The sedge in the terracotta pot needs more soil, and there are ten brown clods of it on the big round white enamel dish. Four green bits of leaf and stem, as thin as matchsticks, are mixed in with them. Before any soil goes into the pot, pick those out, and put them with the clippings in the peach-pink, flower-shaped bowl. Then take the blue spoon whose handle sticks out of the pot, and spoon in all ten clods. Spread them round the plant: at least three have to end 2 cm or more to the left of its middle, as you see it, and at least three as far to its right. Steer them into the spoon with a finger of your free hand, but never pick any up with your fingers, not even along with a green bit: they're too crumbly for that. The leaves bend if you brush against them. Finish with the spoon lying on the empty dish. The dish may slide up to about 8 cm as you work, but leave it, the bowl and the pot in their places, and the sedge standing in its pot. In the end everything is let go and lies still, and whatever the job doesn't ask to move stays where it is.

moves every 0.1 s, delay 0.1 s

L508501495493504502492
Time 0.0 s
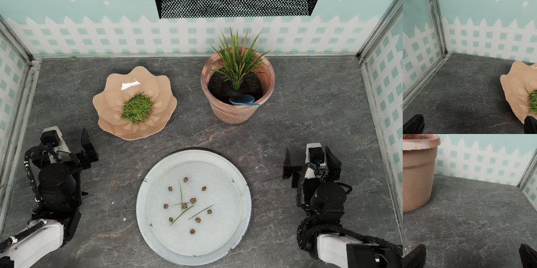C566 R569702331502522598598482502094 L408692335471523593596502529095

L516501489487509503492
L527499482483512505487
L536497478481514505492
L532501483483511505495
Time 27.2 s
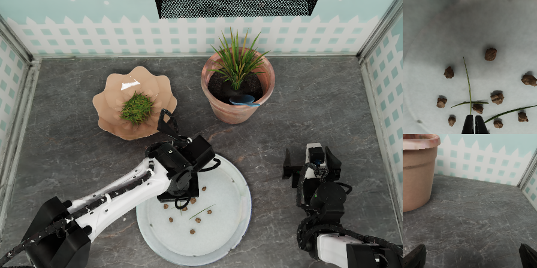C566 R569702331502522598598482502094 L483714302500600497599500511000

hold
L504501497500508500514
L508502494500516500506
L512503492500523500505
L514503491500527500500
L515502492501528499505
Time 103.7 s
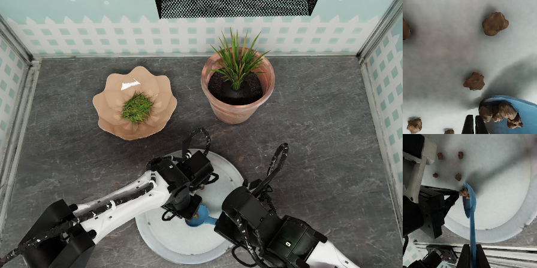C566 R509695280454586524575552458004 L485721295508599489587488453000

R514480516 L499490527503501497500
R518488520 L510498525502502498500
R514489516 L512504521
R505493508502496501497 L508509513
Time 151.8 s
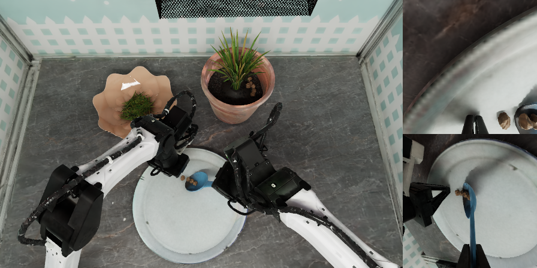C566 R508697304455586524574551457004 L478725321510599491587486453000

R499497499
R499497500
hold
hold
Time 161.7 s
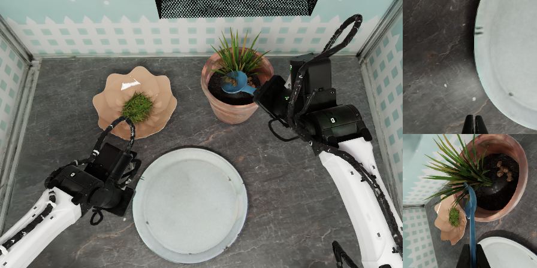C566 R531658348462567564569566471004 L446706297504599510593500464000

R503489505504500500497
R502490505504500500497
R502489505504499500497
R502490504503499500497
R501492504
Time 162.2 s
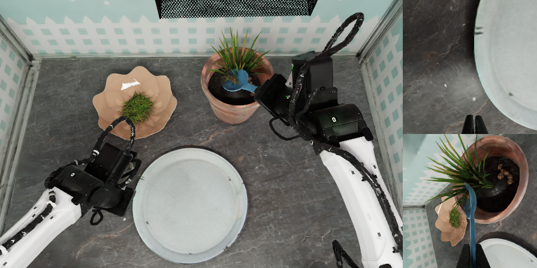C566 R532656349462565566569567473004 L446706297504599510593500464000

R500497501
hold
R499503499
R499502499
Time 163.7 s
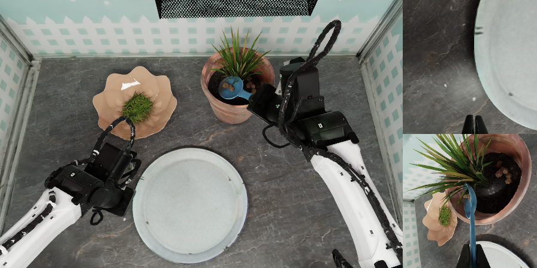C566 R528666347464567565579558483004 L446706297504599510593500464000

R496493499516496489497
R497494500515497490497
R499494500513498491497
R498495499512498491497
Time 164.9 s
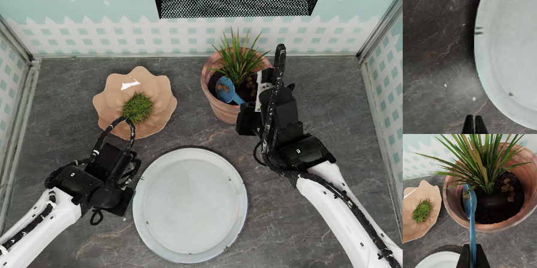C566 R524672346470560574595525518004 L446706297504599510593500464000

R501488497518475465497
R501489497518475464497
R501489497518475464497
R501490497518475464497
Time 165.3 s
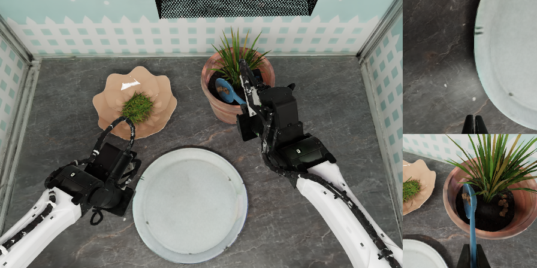C566 R524671347470560574587485547004 L446706297504599510593500464000

R501490496517475464497
R501490496517474464497
R501491496513482474497
R501491496509489484497
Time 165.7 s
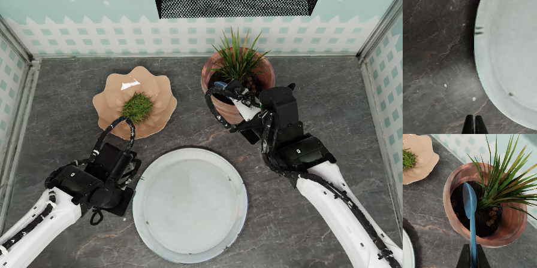C566 R525671347471560574567457561004 L446706297504599510593500464000

R501491496506495492497
R501491496505498496497
R501491496504500498497
R501491496504501500497
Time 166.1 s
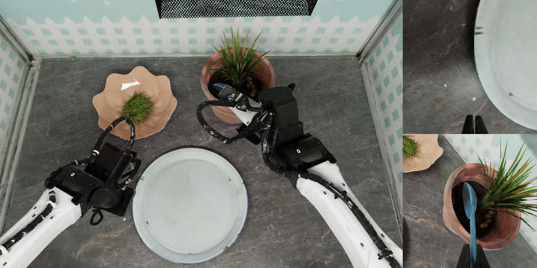C566 R525670346471559575560450563004 L446706297504599510593500464000

R500492496503501500497
R500496497
hold
R501503500
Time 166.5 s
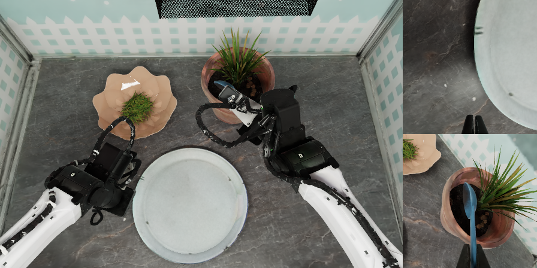C566 R525668346471557577560448561004 L446706297504599510593500464000

R501503500
hold
hold
hold
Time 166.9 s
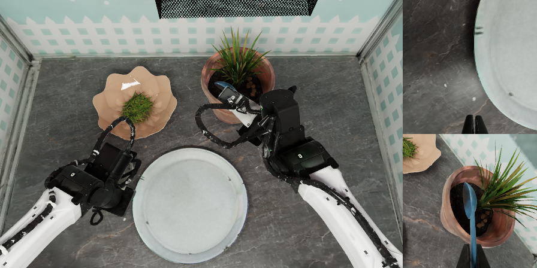C566 R525669345472558577560448561004 L446706297504599510593500464000

R500500500494510515497
R500500500489520529497
R500500500484531544497
R500500500481537553497
R506491501480531547497
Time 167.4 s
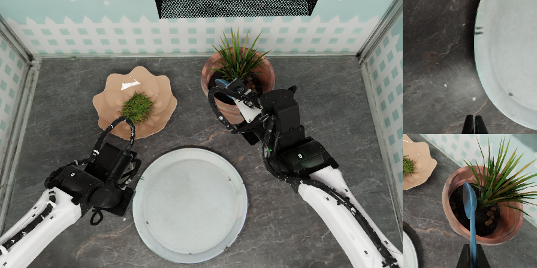C566 R525669346471557577585478548004 L446706297504599510593500464000

R512481502481522538497
R516472502482514531497
R518468502482510527497
R515478498480506524497
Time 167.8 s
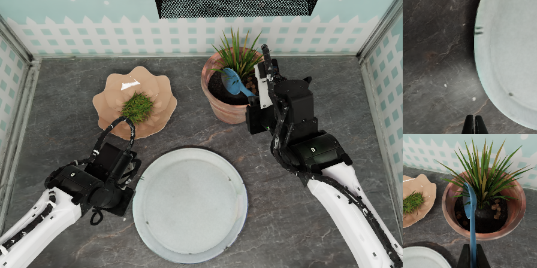C566 R530658348468555577595514529004 L446706297504599510593500464000

R512488496477503523497
R506502494480501516497
R500509493485499510497
R495514492489498506497
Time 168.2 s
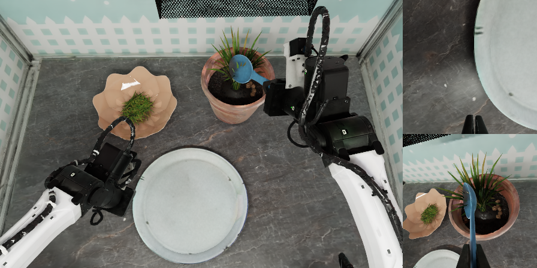C566 R535652348463558572592533521004 L446706297504599510593500464000

R495511495492498504497
R496509497494498503497
R496508498494498502497
R497507499495498501497
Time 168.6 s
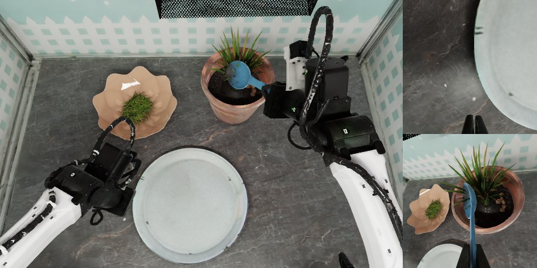C566 R533654347460561568591537521004 L446706297504599510593500464000

R499503500497499500497
hold
R501496500
R501497501
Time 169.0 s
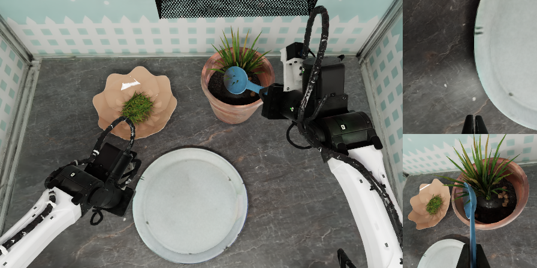C566 R533655346459563566590537521004 L446706297504599510593500464000

R501498501
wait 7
R499498493497499505497
R498498486494498509497
R492499472491497512497
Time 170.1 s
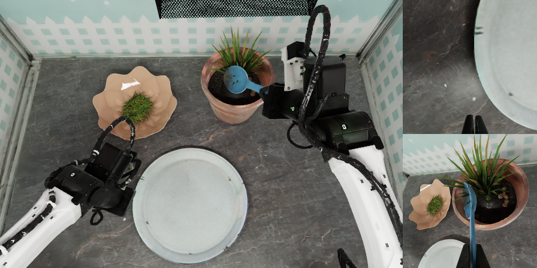C566 R533655346457563565590540520004 L446706297504599510593500464000

R485500459489496514497
R484501459491496512497
R483507455490496512497
R481513455488496512497
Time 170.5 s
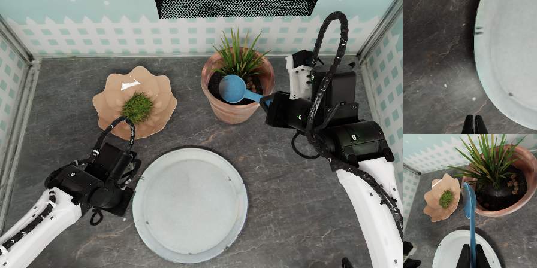C566 R532653337450561561584551518004 L446706297504599510593500464000

R481516460489496511497
R480517460489495511497
R480520458489495512497
R482518463490496511497
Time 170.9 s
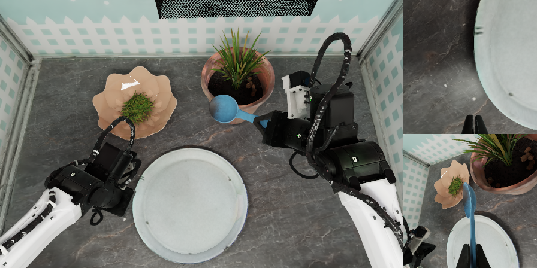C566 R527659324442562552578561514004 L446706297504599510593500464000

R481519464491496512497
R480519465492496513497
R481521467492496512497
R481523467492496512497
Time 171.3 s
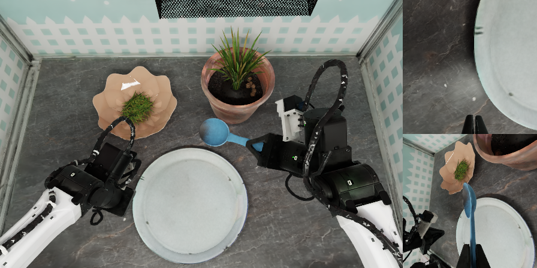C566 R523665315435561546572569510004 L446706297504599510593500464000

R481524469493496513497
R483526469493496512497
R483528470493496512497
R483528472493496513497
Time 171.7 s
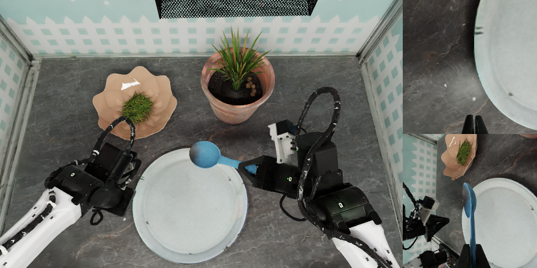C566 R520674306429557541565576506004 L446706297504599510593500464000

R483530473493496513497
R484533475493495513497
R484534477494495513497
R485535478494495513497
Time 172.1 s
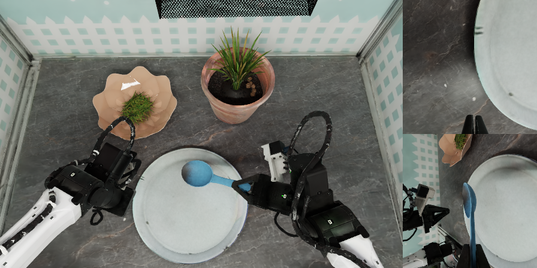C566 R516687298422553534556583499004 L446706297504599510593500464000

R487522483497496510497
R489522487497496510497
R490525490497496512497
R492536488495495512497
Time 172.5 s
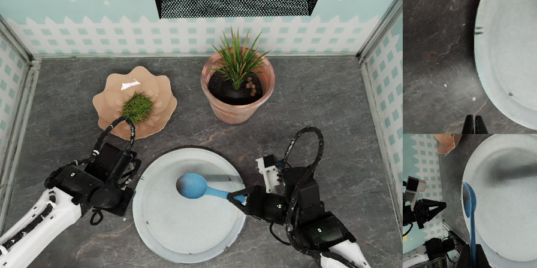C566 R514697294417548530549587495004 L446706297504599510593500464000

R495541490492495513497
R497532496494495514497
R497520500497495514497
R496513498501495512497
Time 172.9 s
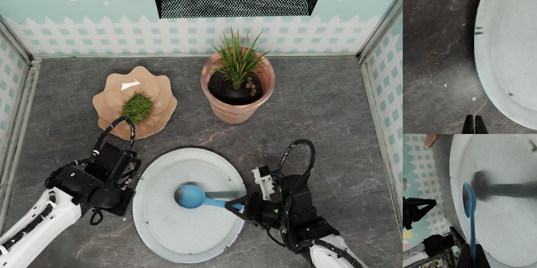C566 R515709294414544524542590486004 L446706297504599510593500464000

R496509495504495511497
R497509493504496509497
R498506493503497507497
R498503493503497506497
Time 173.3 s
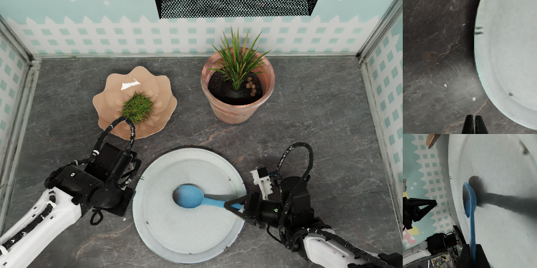C566 R514713295410536524534593489004 L446706297504599510593500464000

R499504493503497505497
R500509491501497504497
R500511490500498503497
R500510489500498504497
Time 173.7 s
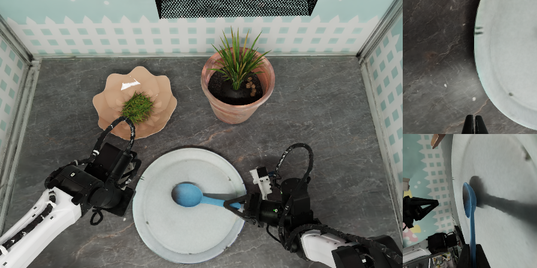C566 R514715295409534524532594491004 L446706297504599510593500464000

R500508490500498504497
R501507490499498503497
R501505489
R501505489
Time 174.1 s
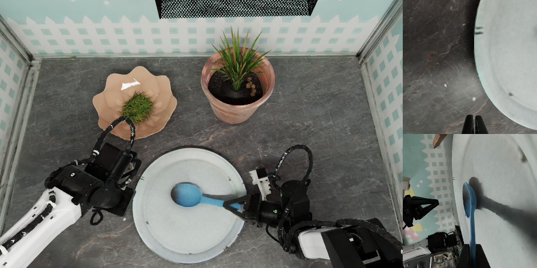C566 R514716295408530525529595493004 L446706297504599510593500464000

R501505488
R501506488497498500497
R501506488497498500497
R501505490497498500497
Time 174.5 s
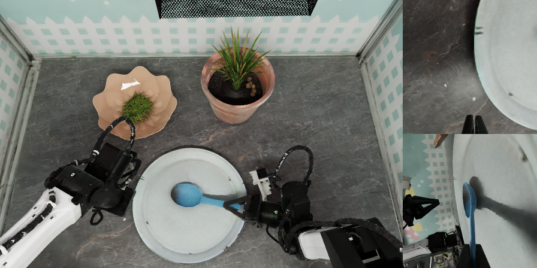C566 R514716294408530524529595493004 L446706297504599510593500464000

R500504493
R500503495
R500503496
R500503497
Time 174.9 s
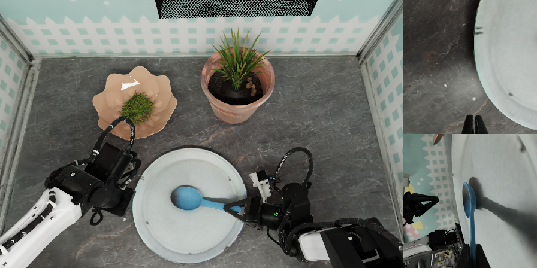C566 R514716293407530523529596493004 L446706297504599510593500464000

R500503497
R500503498
R500503498
R500503498
R501503498
R501503498
R501503499
R500502498
R500502498
R500502498
R501502499
R501502499
R501502499
R500502498
R500502498499500500514 L500500500500500500540
R500502499499500500513 L500500500500500500540
R500500500500500500510 L500500500500500500527
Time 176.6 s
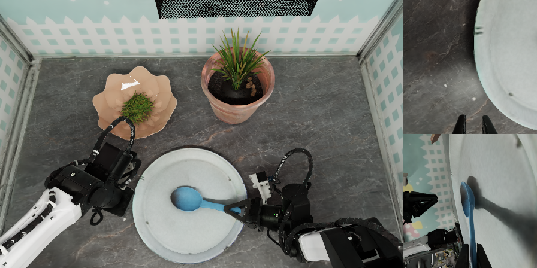C566 R514719291408533521531594487016 L446706297504599510593500464039

R498491508505500501500
R498489509507500502500
R498490509507500502500
R498490508507500502500
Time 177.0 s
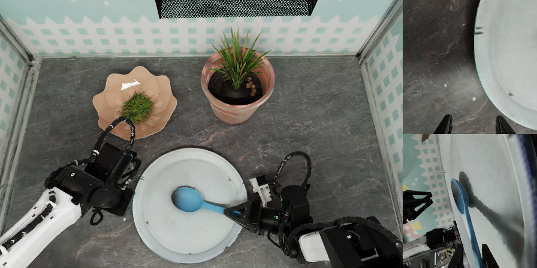C566 R514719291408533521531594486016 L446706297504599510593500464040

R503491506506500502500
R509494503505500501500
R514497500503500501500
R516501496
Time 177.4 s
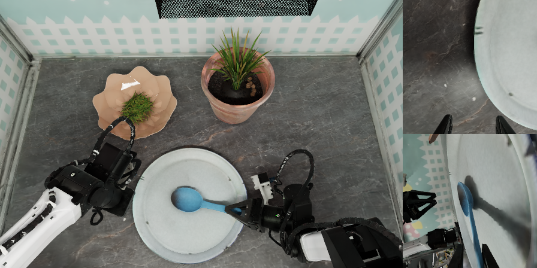C566 R517716293408530524529595492016 L446706297504599510593500464040

R524504490
R531505485
R534494486496502495500
R530486487494503491500
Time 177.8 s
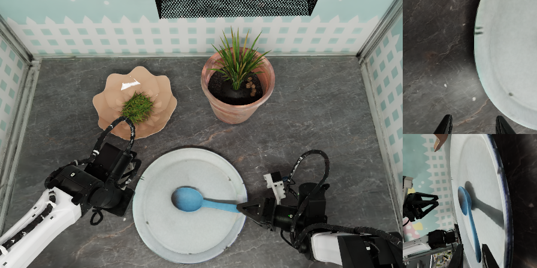C566 R527714294410531530531595495016 L446706297504599510593500464040

R524482486491504490500
R515496483487503492500
R510506482482504493500
R508507485482505493500
